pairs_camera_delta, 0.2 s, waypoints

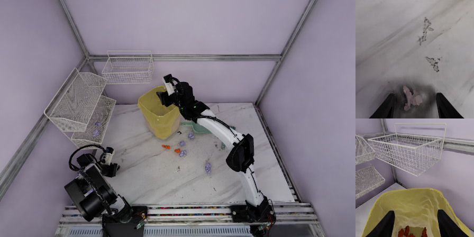R -77 -142 836, -64 -45 63, 76 -51 41, 58. L -368 275 917, 14 11 98, 98 14 -16, 53. Camera 904, 0 -63 -78

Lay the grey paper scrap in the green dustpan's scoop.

R: position x=+0 y=+0 z=+0 rotation rx=+0.0 ry=-0.1 rz=+0.2 grip=+1 | L: position x=-3 y=-5 z=+5 rotation rx=+1.4 ry=-0.6 rz=+1.6 grip=+1
